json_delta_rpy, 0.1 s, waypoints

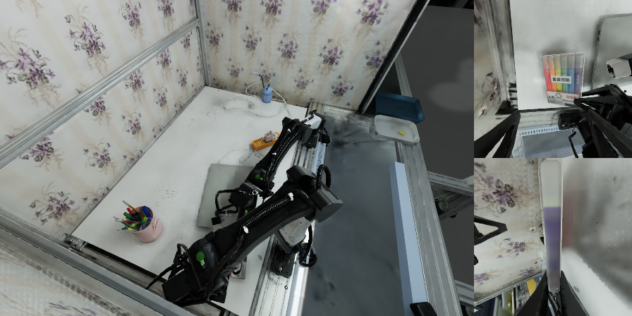R 145 382 54, -14 85 -51, 11 -50 -86, 17. L 174 470 126, 7 -19 -98, 14 -97 20, 94. Camera 82 574 770, 23 -59 -77, -93 -36 0

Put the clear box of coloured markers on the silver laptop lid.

{"right": {"position": {"x": 5.8, "y": -1.3, "z": 22.4}, "rotation": {"roll": 1.7, "pitch": 0.3, "yaw": -0.2}, "grip": 0.03}, "left": {"position": {"x": 2.6, "y": 1.9, "z": 3.4}, "rotation": {"roll": -0.1, "pitch": -1.4, "yaw": -0.8}}}
